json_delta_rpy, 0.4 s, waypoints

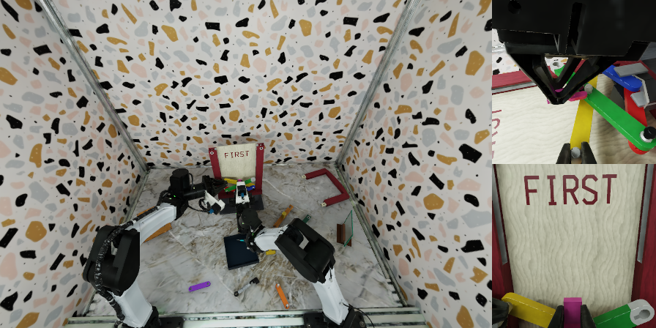R 451 1 220, 97 10 21, 10 -99 -1, 13. L 453 67 216, 43 -88 -22, -2 24 -97, 8. Camera -43 -27 865, 68 0 -73, -2 -100 -2

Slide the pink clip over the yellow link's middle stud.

{"right": {"position": {"x": 1.6, "y": 0.6, "z": -4.5}, "rotation": {"roll": -0.2, "pitch": 0.1, "yaw": 0.0}, "grip": 0.00}, "left": {"position": {"x": 0.0, "y": 0.0, "z": 0.2}, "grip": 0.00}}
